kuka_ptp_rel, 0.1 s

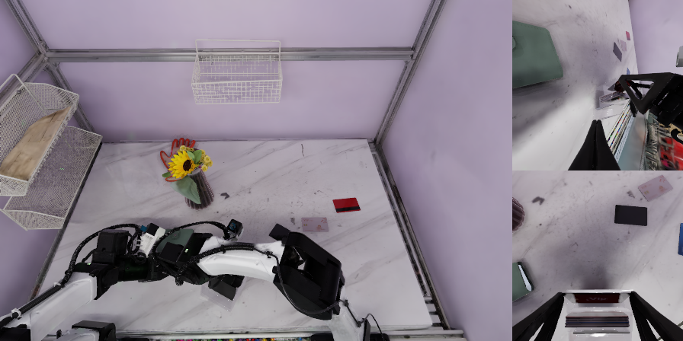R joints 69 116 89 -67 33 100, 213 5 86, 47 -26 -84, -48 -88 0, 85. L joints -5 63 19 -15 49 -16, 198 150 80, 25 -79 -55, -21 -60 77, 0. Camera -115 -65 882, 63 -1 -78, -2 -100 0

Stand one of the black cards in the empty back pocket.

R: GRIP(79.0)
